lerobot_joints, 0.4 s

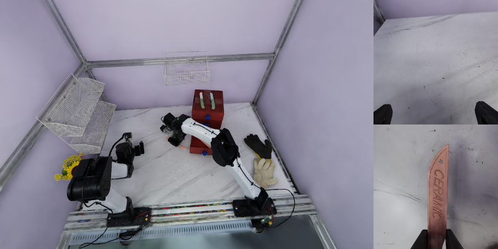R joints 45 140 126 -63 -1 -8, 373 70 56, 14 18 -97, 79 -61 0, 18. L joints 4 92 20 46 -2 4, 380 326 73, 90 8 -43, 5 -100 -7, 89. Camera -126 19 847, 63 -3 -78, -7 -100 -2
{"right_j1.pos": 44.7, "right_j2.pos": 139.5, "right_j3.pos": 125.7, "right_j4.pos": -62.8, "right_j5.pos": -1.4, "right_j6.pos": -8.2, "right_grip.pos": 20, "left_j1.pos": 3.6, "left_j2.pos": 91.7, "left_j3.pos": 19.8, "left_j4.pos": 46.4, "left_j5.pos": -2.1, "left_j6.pos": 3.8, "left_grip.pos": 99}

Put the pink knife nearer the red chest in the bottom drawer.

{"right_j1.pos": 44.5, "right_j2.pos": 132.2, "right_j3.pos": 128.3, "right_j4.pos": -61.6, "right_j5.pos": -2.0, "right_j6.pos": -5.9, "right_grip.pos": 0, "left_j1.pos": 3.6, "left_j2.pos": 91.7, "left_j3.pos": 19.8, "left_j4.pos": 46.4, "left_j5.pos": -2.1, "left_j6.pos": 3.8, "left_grip.pos": 100}
